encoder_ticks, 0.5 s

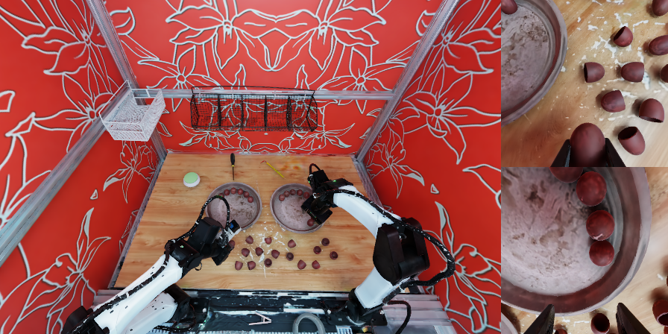R joints 17 99 74 -57 -4 65, 321 -191 86, 10 11 -99, -73 -67 -15, 51. L joints -31 54 30 -30 11 14, 195 140 88, 39 -47 -79, -77 -64 1, 29. Camera -92 60 861, 66 0 -75, 1 -100 1
2243,3173,2895,1397,2000,2784,51,1690,2662,2390,1706,2168,2208,29

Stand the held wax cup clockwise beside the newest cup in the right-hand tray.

2362,3106,2955,1322,1905,2703,52,1706,2746,2433,1897,2378,2223,23
